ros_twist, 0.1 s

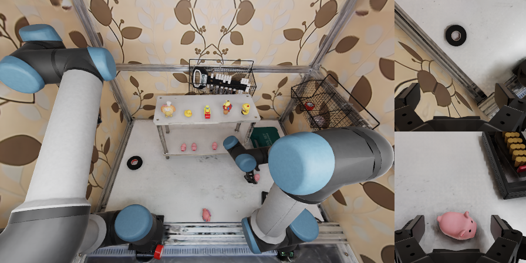R 268 -258 31, -25 -60 -76, -92 39 0, 76. L 322 483 439, -1 0 -100, -68 -73 1, 85. Camera -132 81 880, 65 -1 -76, 0 -100 1

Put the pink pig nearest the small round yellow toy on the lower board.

right_twist: {linear: {x: -0.001, y: -0.005, z: -0.007}, angular: {x: 0.00, y: 0.00, z: 0.00}}
right_gripper: {position: 0.076}
left_twist: {linear: {x: 0.000, y: 0.000, z: 0.000}, angular: {x: 0.00, y: 0.00, z: 0.00}}
left_gripper: {position: 0.085}
